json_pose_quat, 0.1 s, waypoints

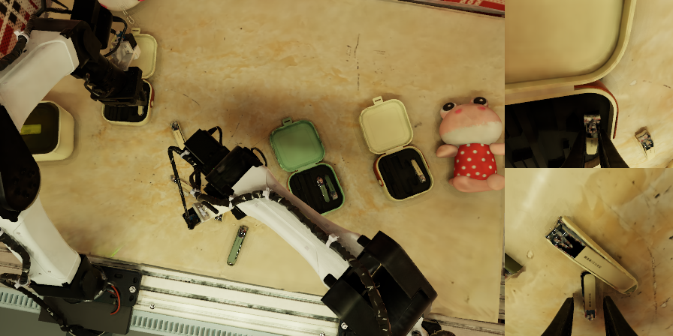R 226 34 22, -1 -1 -100, 76 65 -1, 27. L 395 292 27, -1 -25 -97, 9 -96 25, 11. Camera 153 -4 750, 18 3 -98, 16 -99 0
{"right": {"position": [0.226, 0.034, 0.022], "rotation": [0.002, -0.416, -0.909, 0.005], "gripper": 0.027}, "left": {"position": [0.395, 0.292, 0.027], "rotation": [0.125, 0.991, 0.046, -0.009], "gripper": 0.011}}

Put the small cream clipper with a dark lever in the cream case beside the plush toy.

{"right": {"position": [0.227, 0.034, 0.020], "rotation": [-0.002, -0.415, -0.910, 0.005], "gripper": 0.028}, "left": {"position": [0.396, 0.288, 0.039], "rotation": [0.131, 0.990, 0.041, -0.008], "gripper": 0.000}}
